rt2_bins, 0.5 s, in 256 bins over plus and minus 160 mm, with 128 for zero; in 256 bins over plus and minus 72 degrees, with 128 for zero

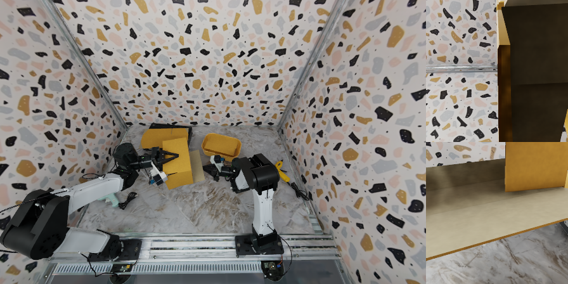R 333 -66 102, 21 98 -2, 98 -21 -6, 0. L 308 51 253, 19 -98 -1, -1 1 -100, 2. Camera -62 -91 791, 64 -3 -77, -3 -100 2

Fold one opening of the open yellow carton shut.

0 124 148 173 128 128 128 255 128 128 128 128 128 128 255
